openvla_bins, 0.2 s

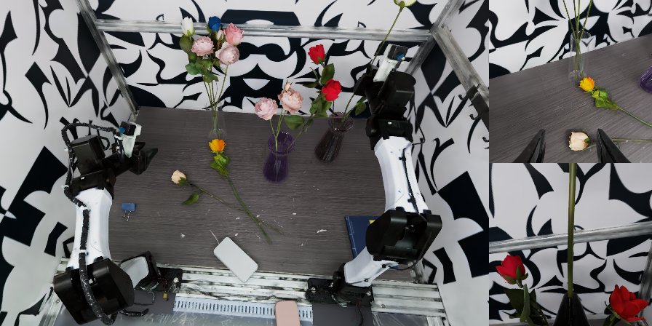R 365 -274 757, 8 -82 56, 99 13 5, 0. L -302 -47 817, 44 -44 78, 87 41 -26, 46. Camera 928, 1 -54 -84

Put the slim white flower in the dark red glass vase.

128 135 141 128 128 128 0 128 128 128 128 128 128 129
